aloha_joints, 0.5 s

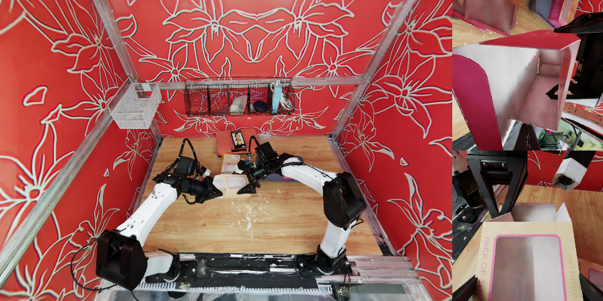R joints 30 104 78 -32 -58 -53, 290 23 178, -18 88 -44, 98 19 -3, 90. L joints -19 75 59 -47 44 -41, 238 98 190, 8 -77 -63, 15 -62 77, 0. Camera -135 55 868, 67 1 -74, -3 -100 -4
[-0.329, 1.313, 1.036, -0.823, 0.776, -0.718, 0.00, 0.527, 1.822, 1.353, -0.563, -1.007, -0.920, 0.97]

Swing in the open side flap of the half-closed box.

[-0.349, 1.331, 1.065, -0.755, 0.740, -0.766, 0.00, 0.527, 1.822, 1.353, -0.563, -1.006, -0.920, 0.93]
